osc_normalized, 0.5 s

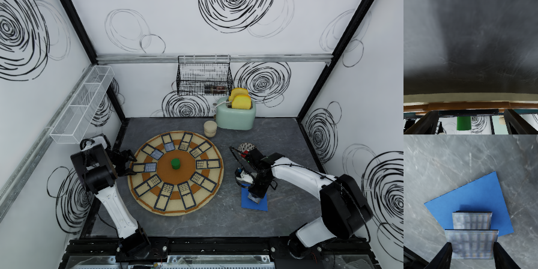R 220 -182 67, 0 0 -100, 84 -54 0, 51. L 364 419 39, 10 -51 -85, 99 16 3, 74. Camera -123 66 885, 64 0 -77, 0 -100 0

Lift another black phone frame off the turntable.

[0.000, 0.000, 0.000, 0.000, 0.000, 0.000, 0.03, -0.002, -0.193, 0.283, -0.002, 0.006, 0.008, -0.57]
